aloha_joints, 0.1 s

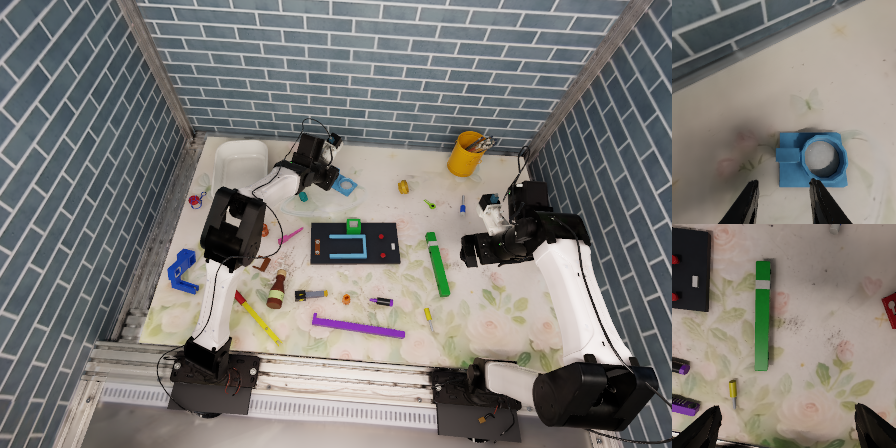R joints 1 75 72 -70 -3 -11, 268 -294 195, 28 6 -96, 21 -98 0, 92. L joints -20 132 101 -14 8 9, 565 81 76, 61 -37 -70, -52 -85 -1, 38. Camera -107 35 911, 51 2 -86, 7 -100 2
[-0.345, 2.308, 1.764, -0.237, 0.140, 0.149, 0.41, 0.012, 1.305, 1.248, -1.224, -0.058, -0.200, 1.00]

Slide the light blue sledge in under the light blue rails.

[-0.348, 2.364, 1.820, -0.248, 0.141, 0.144, 0.42, 0.012, 1.305, 1.248, -1.224, -0.058, -0.200, 1.00]
